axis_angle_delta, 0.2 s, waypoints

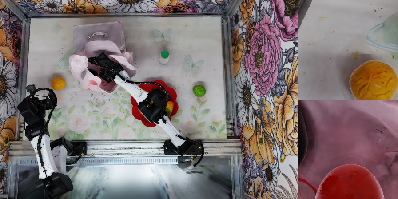R 408 96 54, 25 30 -92, 80 -60 2, 42. L 271 394 165, 80 15 -59, 18 -98 0, 94. Camera 36 -125 1410, 16 0 -99, -1 -100 0

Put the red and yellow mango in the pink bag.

right position: 0.2 0.8 -0.7; rotation: 0.92 0.02 0.38 2.6; gripper: 0.0
left position: 0.0 0.0 0.0; rotation: -0.42 0.87 -0.26 0.1; gripper: 9.4
